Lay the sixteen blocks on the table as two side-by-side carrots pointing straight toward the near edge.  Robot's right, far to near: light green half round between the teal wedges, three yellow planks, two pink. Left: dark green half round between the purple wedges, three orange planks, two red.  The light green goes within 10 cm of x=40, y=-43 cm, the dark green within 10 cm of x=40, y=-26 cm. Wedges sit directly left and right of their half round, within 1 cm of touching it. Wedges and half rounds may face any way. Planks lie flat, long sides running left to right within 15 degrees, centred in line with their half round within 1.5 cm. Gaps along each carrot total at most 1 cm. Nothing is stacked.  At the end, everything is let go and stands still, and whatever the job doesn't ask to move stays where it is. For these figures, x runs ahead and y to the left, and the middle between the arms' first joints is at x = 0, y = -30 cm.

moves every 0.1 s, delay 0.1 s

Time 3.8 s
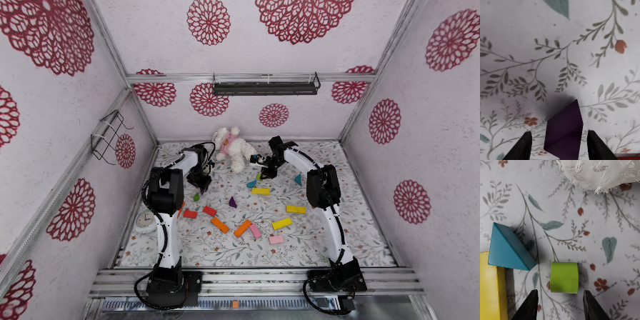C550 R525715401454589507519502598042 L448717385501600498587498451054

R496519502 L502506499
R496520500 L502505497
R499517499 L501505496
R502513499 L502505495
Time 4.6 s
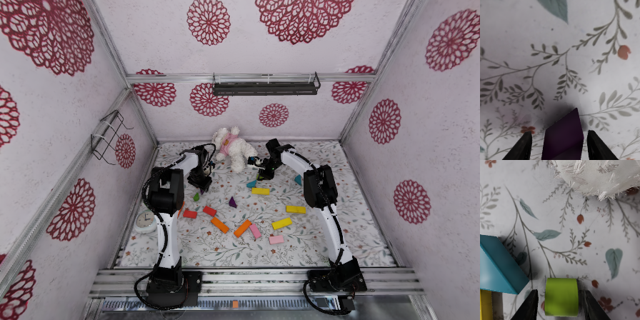C550 R522719402454588508520501598042 L448719385501600498587498451046

R505507499 L500499500500500500483
R504505499 L500499500500500500493
R502503499 L500499500500500500493
R501501499 L500499500500500500493
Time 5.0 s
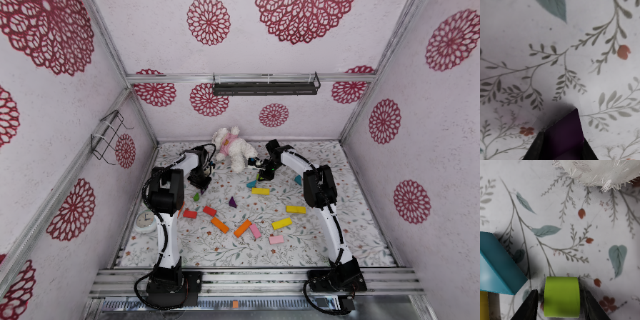C550 R523721401455589508520501598042 L448719385501600498587498451029

L500484500
L500469500
R500500500500500500480 L500449501
R500499500500500501480 L500434502
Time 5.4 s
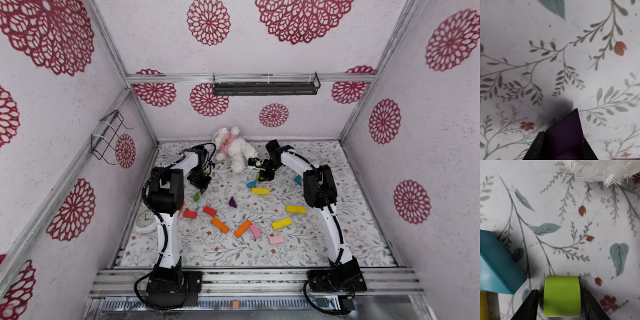C550 R524721401456589508520501598037 L448717385501600497587498451029

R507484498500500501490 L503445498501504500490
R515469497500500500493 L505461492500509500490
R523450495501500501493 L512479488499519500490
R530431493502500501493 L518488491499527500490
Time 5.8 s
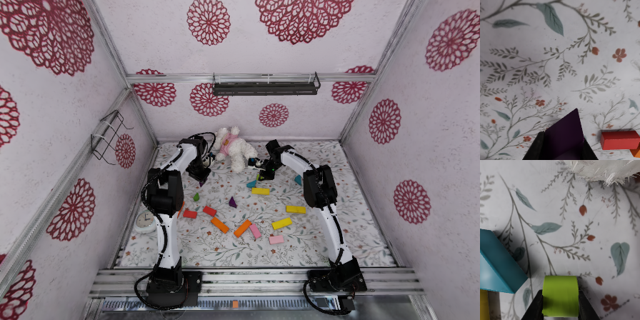C550 R524721400457590507521503598029 L450705386501600499585498447029

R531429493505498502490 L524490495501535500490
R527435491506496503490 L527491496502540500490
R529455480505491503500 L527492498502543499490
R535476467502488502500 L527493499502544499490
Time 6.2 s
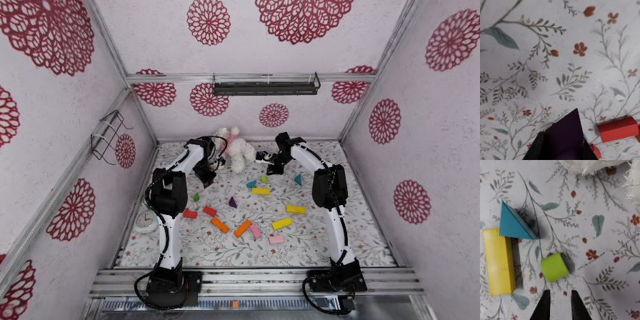C550 R534707399457590508521501598019 L458704384500600497563497423029

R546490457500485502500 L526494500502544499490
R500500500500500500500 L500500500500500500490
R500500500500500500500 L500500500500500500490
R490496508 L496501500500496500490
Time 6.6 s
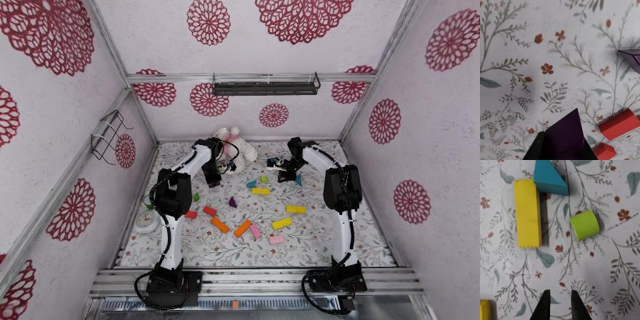C550 R545708391458591502517506598019 L465704384500600498538498408029

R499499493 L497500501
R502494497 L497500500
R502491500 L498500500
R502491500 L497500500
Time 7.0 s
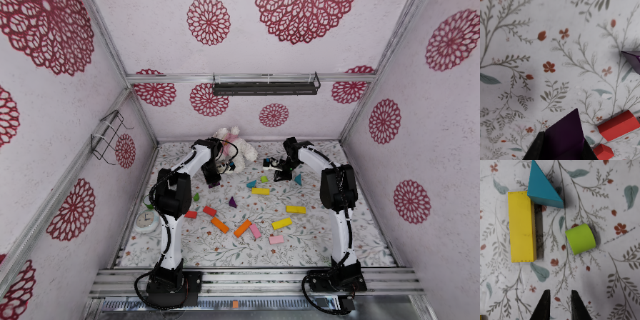C550 R542710390459591501515506599019 L464704384500600498540498408029

R500491501502498501536 L502501501500509500490
R498491502503495500536 L507501502500517500490
R495492504504494500519 L515503502500530500490
R493492506505492500500 L519504502501538500490
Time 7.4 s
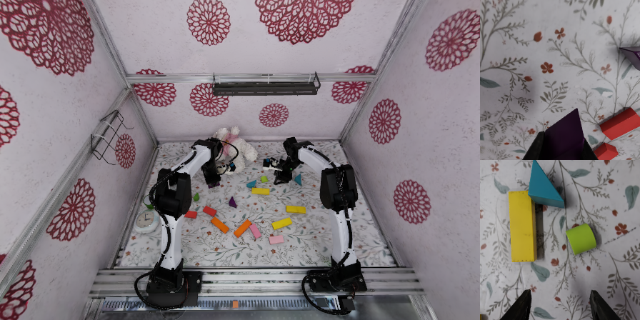C550 R542710390459591501514505599054 L465704384500600497532498405029

R484494512509483498500 L518513502501531500490
R477498517512474496500 L511519502501520500490
R472503516512470495500 L504530503501510500490
R473507511510470494500 L501538502500505501490
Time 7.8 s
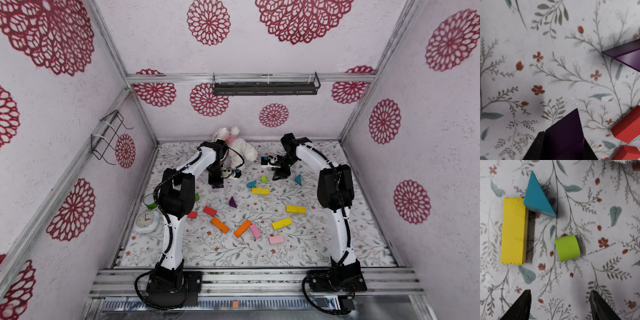C550 R538707396459591504500495600054 L470708384500600498505498400029

R484515503505479488500 L500535503
R494520500502488482500 L501527505
R499527496500494480500 L501514506
R500531496499497480500 L500506506
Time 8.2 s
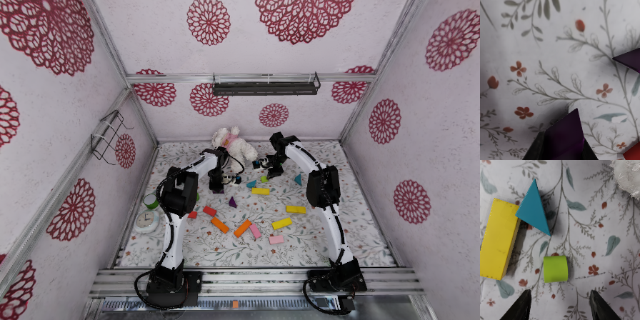C550 R532711399468595504480489597054 L470718383499600497503497400029

R502528497498498485500 L499503504
R503522499499499490500 L499503502
R504512500499500494500 L499503501
R502505500500500497500 L499503500
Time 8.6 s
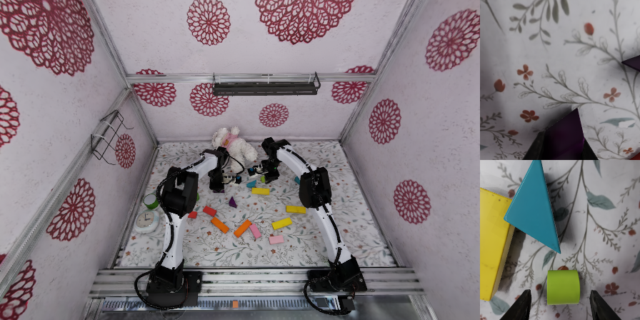C550 R531719398480598502475493597054 L470718384500600499502499400029

R502504500 L498503500
R501503500 L499502500
R501503499 L499501500500500500521
R500504499 L500500500500500500521
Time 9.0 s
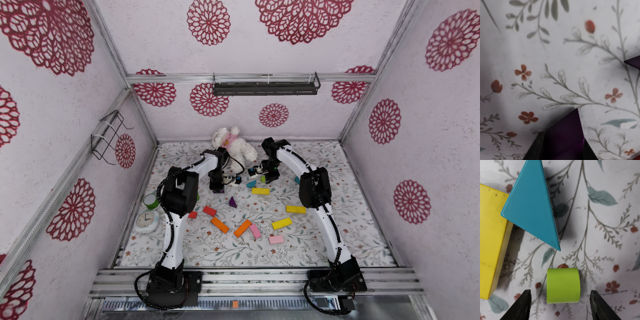C550 R532719398482598502475493597054 L470719384499600498502498400032

R500504499 L500500500500500500515
R500503499
R500503499
R500502499
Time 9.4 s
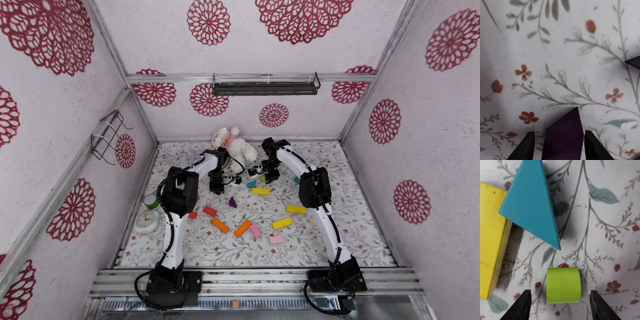C550 R532720398482598502475494597054 L470719384499600498502498400049

R499501500500500500467 L500485500
R499500500500500500467 L500470500
R499500500500500500483 L500451500
R499500500500500500494 L500436500
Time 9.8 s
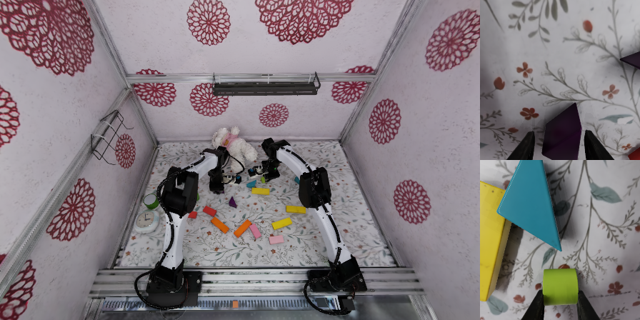C550 R532720398483598502475494597029 L470716385499600498502498400049

R502485499501500500494 L495447495500495500493
R504470499502500501493 L490461489499490500493
R507450499505500502490 L481477482498480500500
R510433501508501504504 L473484482499471500500
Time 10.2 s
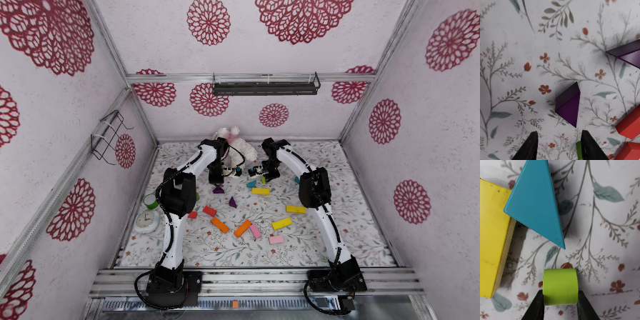C550 R532719397483599501475495597029 L470705386499600499505499400043

R514433496508502503500 L466488482500462499500
R517438493507504503500 L465488485502457499500
R530457484504508502490 L466488489504453499500
R542477475500511501490 L467488490505452499500
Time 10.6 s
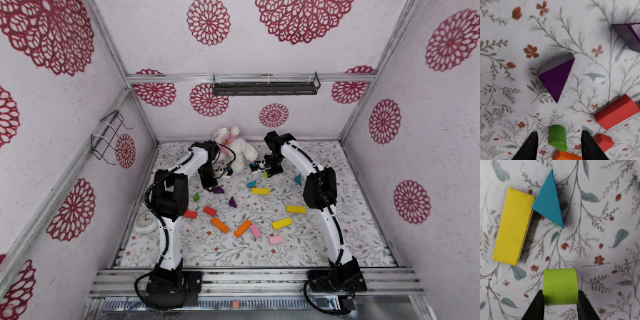C550 R534705395481598505477491597029 L459705378498600493538494408042

R552491469499515500504 L468490491506451499500
R553492472502517501500 L467491491506451499500
R545490479505515502500 L472492493506457499500
R536489487507513502490 L477493496506463499500
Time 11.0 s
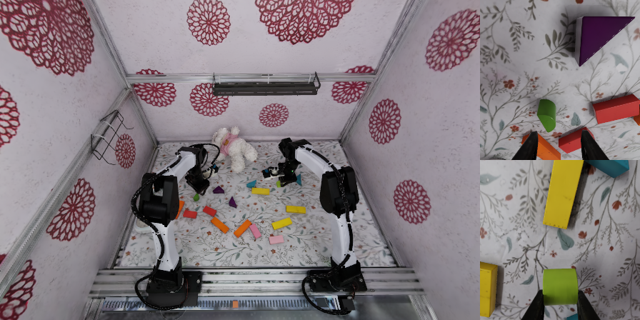C550 R551707381485599497491501600029 L448706373500600493575496434042

R519488500509508502490 L488491501506476499500
R509489505508505502504 L495490503505485499500
R502487508507502502500 L499489505505492499500
R502486506506501502500 L500488503505495499500
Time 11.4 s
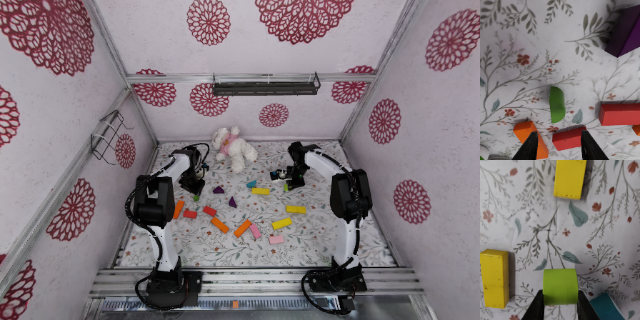C550 R557707378485599501499499600029 L443707371501600495588497453042

R502486504505501502500 L500488503504496499500
R502486504505501502500 L499488503504497499500
R502488503505501502490 L499490502504498499500
R502491502503501501490 L500493502
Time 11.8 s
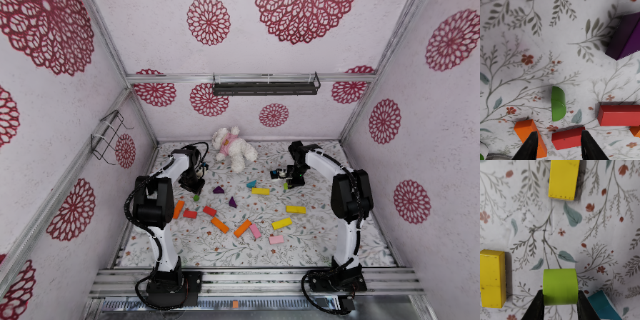C550 R557706379484599504499496600029 L443705372501600497590498455042

R501496500501500501504 L500497501
hold
R500502499 L500503499
R499502499 L500502499
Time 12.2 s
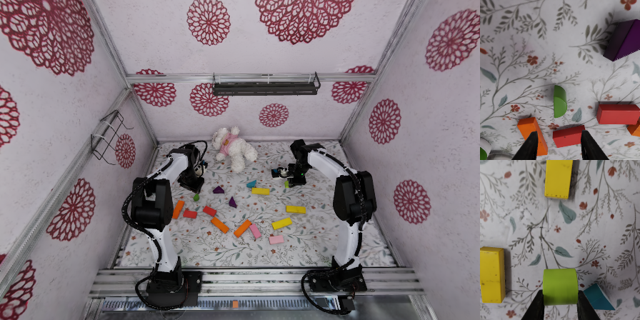C550 R558704379484598506500494600029 L443703372502600500590498456042

R499502499 L500502499
R499502499
R499502499
R499502499
R499502499
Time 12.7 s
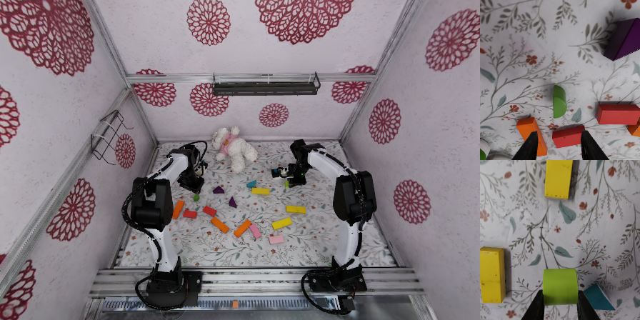C550 R558704379483598506500494600029 L443703372502600499590498456042

hold
R500502499500500500490
R500502500500500499504
hold
hold
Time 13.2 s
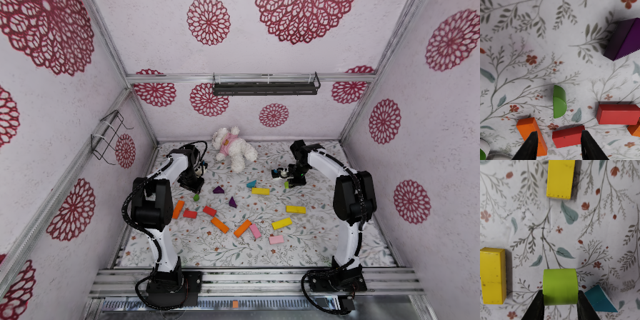C550 R558704379483598506500494600029 L443703372502600499590498456042

hold
R501512503 L500514501499500501500
R501525506501501499500 L501527501
R501536505 L501538501
R502543504 L501543502
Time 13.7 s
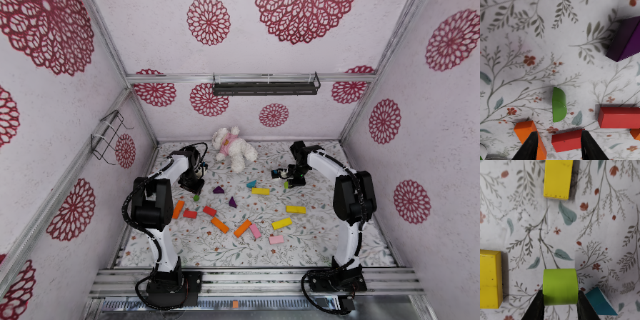C550 R557707379483598507500493600029 L443707371502600499590498456042

R502538504 L501536505
R501530505 L501528507
R501518506 L501516508
R501511505 L501510506
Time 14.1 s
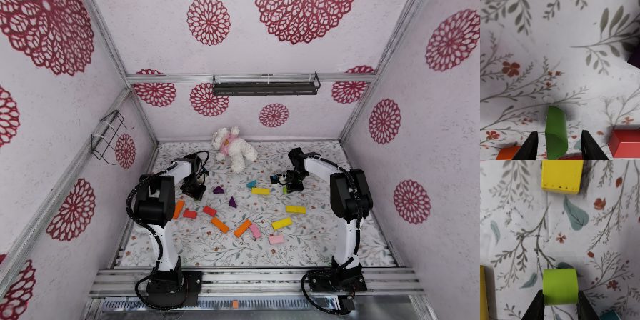C550 R558717379483598506500494600029 L443717371502600498590497456042

R502509502 L501506504
R502509499 L501506501
R503509498 L500506500
R503508498 L500505500
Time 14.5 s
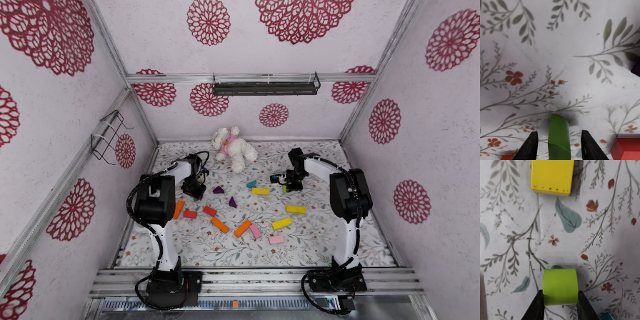C550 R557717381483598508500492600029 L443718372502600499590498456042

R502505498 L499503500
R501502499
R501500500501500500522 L499499501500499500468
R500499500501500500522 L500499501500499500467
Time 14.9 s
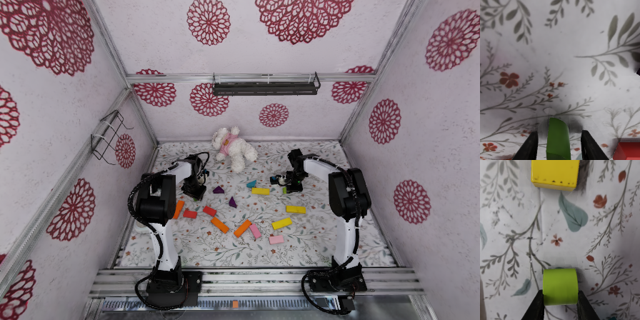C550 R558719380484598507501493600033 L443719372502600498590498457035

R500499500501500500514 L500499501500499500483
R500497501 L500499501500500500493
R499497501 L500499501500500500493
R499497501 L500499501500500500493
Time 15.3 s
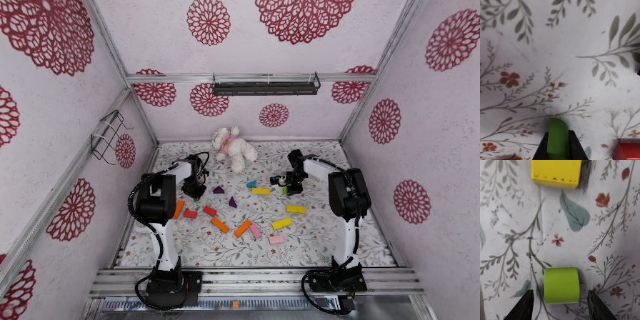C550 R558720380484599507501493600050 L443719372502600498590498457017

R502482499 L500484501
R504467498 L500469501500500500504
R507448497 L500451500500500500490
R509430499 L500439497
R509442502501506501500 L505449494500493500504
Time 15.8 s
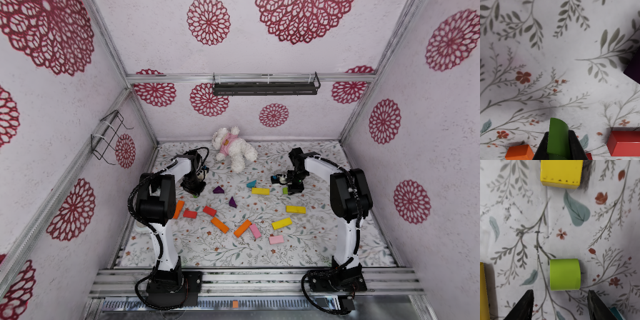C550 R559714380485599506502494600050 L444712374502600498590498457017

R509464500498511500500 L509464493499486500500
R510488500493523500500 L519483492498471500500
R512499503490533499500 L529492495497459499500
R514502512490545499500 L538496501498446499500
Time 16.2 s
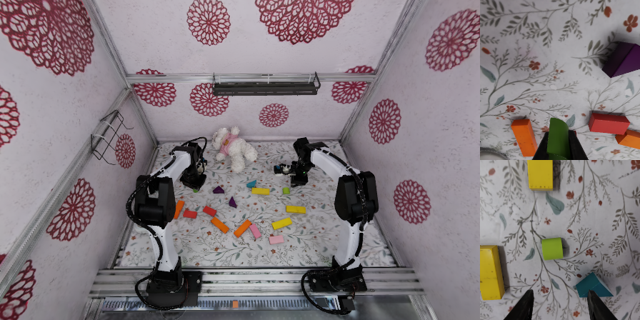C550 R561702382485598509514493599050 L447702374502600499596498472017

R516505517490552499500 L541499505499436499500
R517506517490557499500 L543502506498430499490
R517505516491559498500 L543502505498427499504
R517504516492560498500 L542501506498425499500
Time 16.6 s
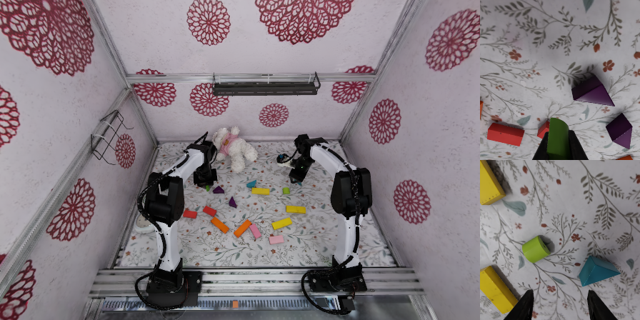C550 R564703388489599507558501581050 L461703376502600500596498528017

R517503517492561498500 L542501505498424498500
R518504517493562498500 L541501504498423498490
R518504517493562497500 L541501503497423498490
R516505512494554497500 L535502501496433499504
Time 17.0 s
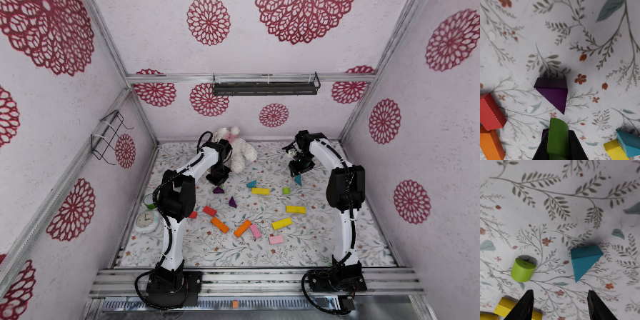C550 R568704395494600506593503536050 L476703380503600503555496583017

R514504509495547497500 L529502499496442499500
R510504502496531498500 L514502494496461500500
R508502500497519498500 L504501492496476500490
R506502499498510498500 L499499492496487501490
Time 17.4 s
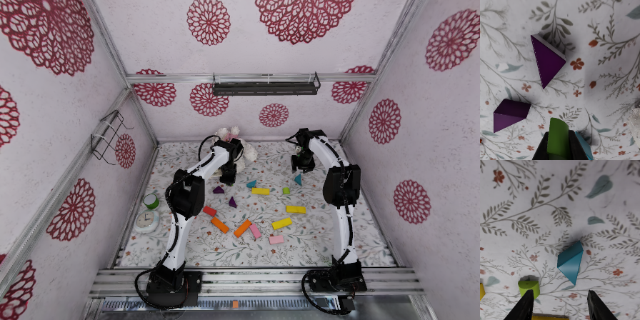C550 R570705399498600504600503495050 L486704382502600505508495600017

R505501500498505498500 L498499493496493501504
R504501501499503499500 L498499493497497501500
R504501502 L498500493497498501500
R504502501 L498501494497500501490
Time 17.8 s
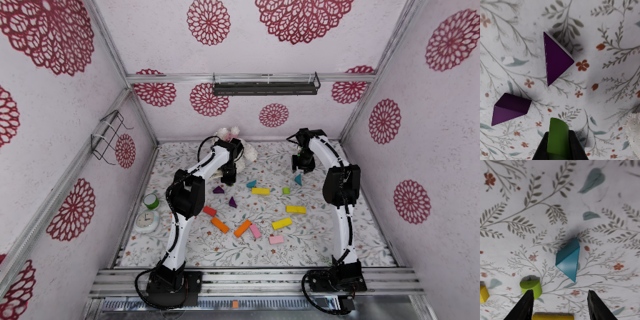C550 R571705398498600503599502489050 L486704382502600504500496600017

R503502501 L499501495
R502501501 L499501496498501500504
hold
L501501500500501500490
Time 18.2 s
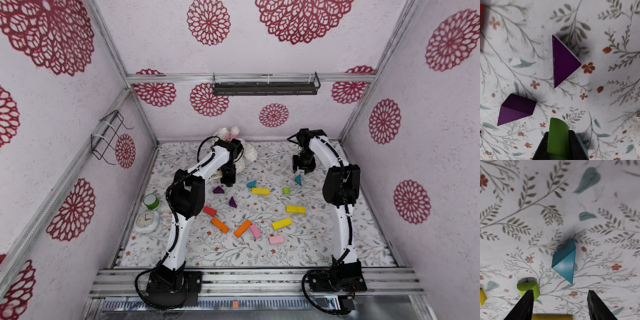C550 R572705399499600502599501488050 L486704380501600501499499600017

hold
L500501500500500500504
hold
R500513500499499499500 L500514501501500500490
